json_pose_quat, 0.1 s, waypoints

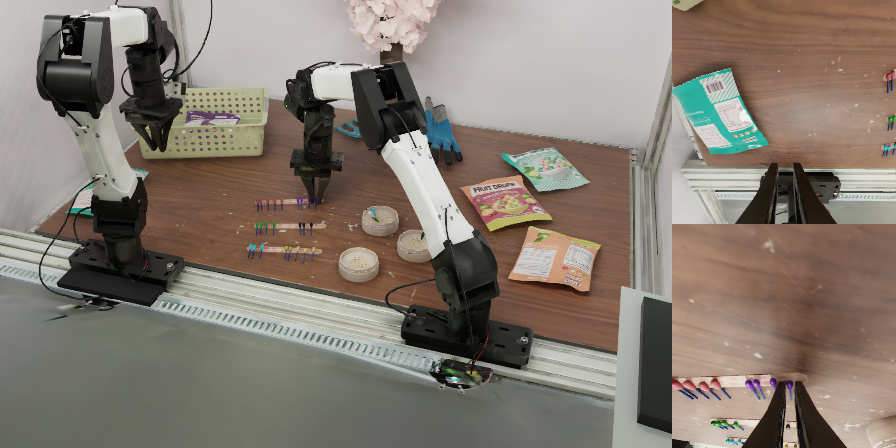R 314 57 16, -8 2 -100, 24 -97 -4, 11. L 212 343 141, 4 0 -100, -1 -100 0, 15. Camera -916 -390 828, 79 26 -56, 31 -95 0
{"right": {"position": [0.314, 0.057, 0.016], "rotation": [0.017, -0.992, -0.122, 0.039], "gripper": 0.011}, "left": {"position": [0.212, 0.343, 0.141], "rotation": [0.001, -1.000, 0.004, -0.022], "gripper": 0.015}}

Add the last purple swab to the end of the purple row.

{"right": {"position": [0.319, 0.058, 0.037], "rotation": [0.016, -0.992, -0.123, 0.036]}, "left": {"rotation": [0.001, -1.000, 0.003, -0.023], "gripper": 0.016}}
